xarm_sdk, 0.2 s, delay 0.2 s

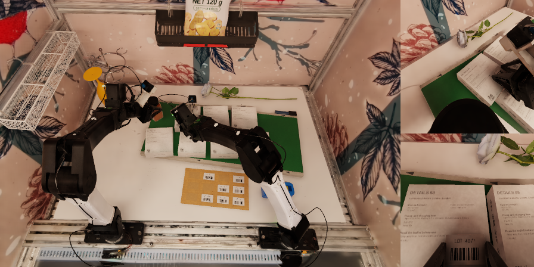R 462 48 80, 74 -1 -67, 1 -100 2, 44. L 447 198 183, 60 -60 -53, -71 -71 1, 43. Camera -128 10 886, 54 1 -84, 3 -100 1
right.set_servo_cartesian([462.0, 48.0, 79.9, 178.4, -47.9, 1.7])
right.set_gripper_position(398)
left.set_servo_cartesian([447.2, 197.8, 183.0, 178.9, -58.1, -44.1])
left.set_gripper_position(389)

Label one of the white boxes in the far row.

right.set_servo_cartesian([461.8, 48.6, 79.6, 178.6, -47.8, 1.7])
right.set_gripper_position(326)
left.set_servo_cartesian([447.1, 197.8, 182.9, 178.6, -58.1, -43.7])
left.set_gripper_position(3)
